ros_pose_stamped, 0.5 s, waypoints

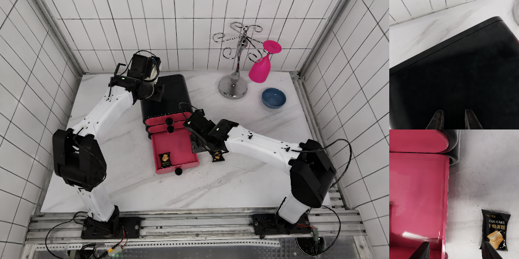R 281 -21 115, 40 15 -90, 22 -97 -6, 52. L 469 148 201, 60 -20 -78, -31 -95 0, 23. Camera -109 22 884, 50 -2 -86, -3 -100 1
right_pose: {position: {x: 0.2815, y: -0.0209, z: 0.1146}, orientation: {x: -0.970, y: -0.103, z: -0.213, w: 0.053}}
right_gripper: {position: 0.0520}
left_pose: {position: {x: 0.4691, y: 0.1480, z: 0.2006}, orientation: {x: 0.931, y: -0.148, z: 0.330, w: 0.053}}
left_gripper: {position: 0.0228}

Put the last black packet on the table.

right_pose: {position: {x: 0.2346, y: 0.1116, z: 0.0892}, orientation: {x: -0.976, y: -0.095, z: -0.188, w: 0.060}}
right_gripper: {position: 0.0533}
left_pose: {position: {x: 0.4637, y: 0.1490, z: 0.1770}, orientation: {x: 0.941, y: -0.151, z: 0.299, w: 0.046}}
left_gripper: {position: 0.0225}
